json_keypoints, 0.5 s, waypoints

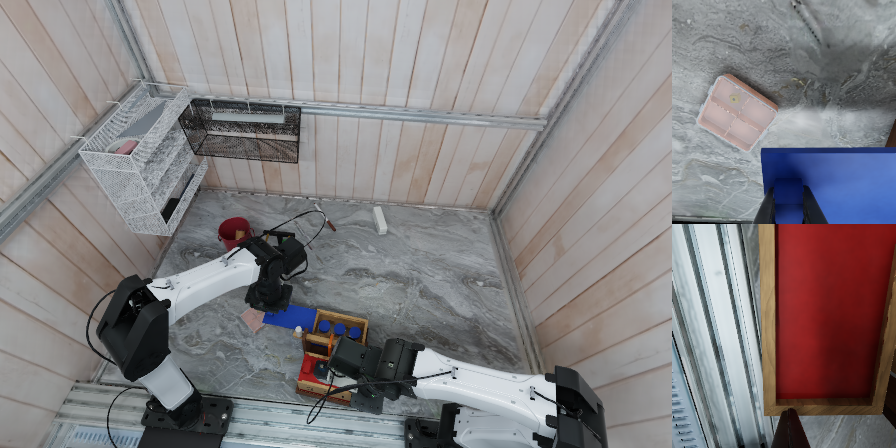R 69 -90 102, 6 18 -98, 99 -13 4, 0. L 236 144 107, 1 8 -100, -8 -99 -8, 16. Camera -106 -41 880, 64 4 -77, 9 -100 2
{"right": {"points": [61.8, -111.9, 219.4, 59.6, -88.4, 101.3, 79.4, -91.1, 102.1]}, "left": {"points": [235.4, 134.6, 227.0, 234.6, 126.8, 106.0, 237.6, 162.2, 108.9]}}

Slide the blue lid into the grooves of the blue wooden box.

{"right": {"points": [63.3, -109.4, 211.1, 61.4, -84.5, 93.3, 81.2, -87.3, 94.1]}, "left": {"points": [236.6, 140.5, 227.0, 236.6, 136.8, 106.6, 239.2, 156.6, 107.7]}}
